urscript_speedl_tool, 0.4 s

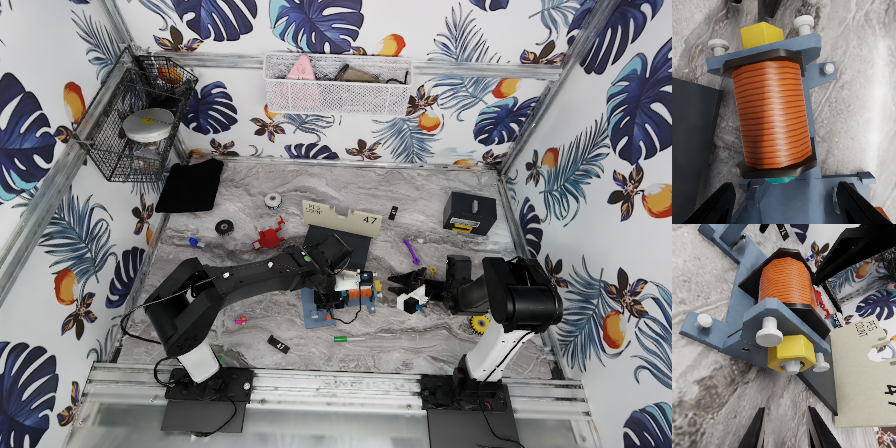R 177 896 410, -90 31 30, -6 -77 63, 28. L 25 863 377, 37 91 17, 3 17 -98, 70. Camera 936, 2 83 56, 100 -2 0

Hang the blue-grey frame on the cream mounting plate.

speedl(in_tool([-0.023, 0.002, -0.045, 0.01, -0.31, 0.40]), a=5) # right
rq_move(182) # right
speedl(in_tool([0.073, -0.020, 0.011, -0.20, -0.12, -0.12]), a=5) # left
rq_move(60) # left
